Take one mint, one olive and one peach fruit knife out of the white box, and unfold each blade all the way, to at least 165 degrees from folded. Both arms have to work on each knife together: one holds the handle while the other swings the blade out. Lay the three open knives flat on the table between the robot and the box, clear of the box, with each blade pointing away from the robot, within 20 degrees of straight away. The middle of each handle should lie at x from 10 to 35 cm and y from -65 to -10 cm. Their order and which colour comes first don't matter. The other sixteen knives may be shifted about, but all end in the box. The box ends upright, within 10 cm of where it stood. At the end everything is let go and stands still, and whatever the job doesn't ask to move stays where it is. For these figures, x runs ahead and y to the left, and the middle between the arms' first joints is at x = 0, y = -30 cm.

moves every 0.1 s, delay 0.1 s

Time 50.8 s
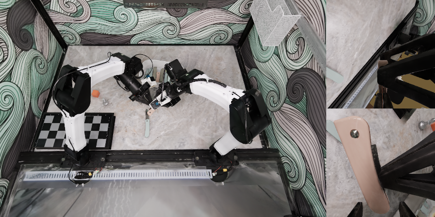C562 R496681355444583506442456568044 L490676346567552447558419493002

R500500500500500500460
R499500499500500500460
R498499500500500501477
R498498500501500501478
R500500498498504501478 L499500499502498500499
R502502496495507502478 L498499500504495500499
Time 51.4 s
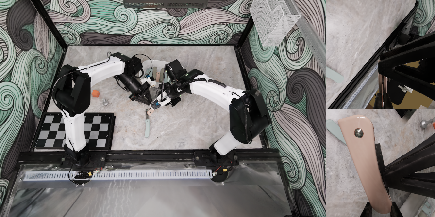C562 R496682354445583505442457570022 L490677346568552448557418494002

R506505492490515503490 L496498500507490499499
R509506488486521503490 L495495501510486499499
R511505486484525503490 L495492503513484499499
R512505486483527503490 L496491505514483498499
R512507485482529502490 L496492506515482498499
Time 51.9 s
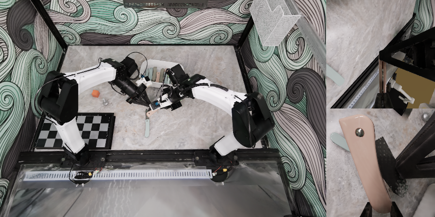C562 R498684350443582504459468585022 L488675345575556464558419494001

R512508483480529502490 L496494506514481498499
R511508483480530501490 L496494507514481498499
R511507482479530501490 L497494506514481498499
R511507481479531501490 L497495505514481498499
R510506480479532500490 L497494505515481498499
